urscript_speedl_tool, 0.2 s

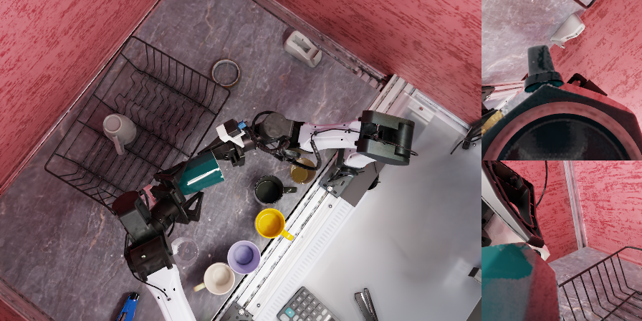R -87 1098 180, -93 -10 -35, -37 18 91, 8. L -116 1079 114, 49 49 72, -35 -65 68, 94. Camera 1352, 0 99 15, 100 0 0

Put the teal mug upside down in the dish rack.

speedl(in_tool([0.000, 0.000, 0.000, 0.00, 0.00, 0.00]), a=5) # right
rq_move(255) # right
speedl(in_tool([-0.001, -0.002, 0.002, 0.00, 0.00, 0.00]), a=5) # left
rq_move(0) # left
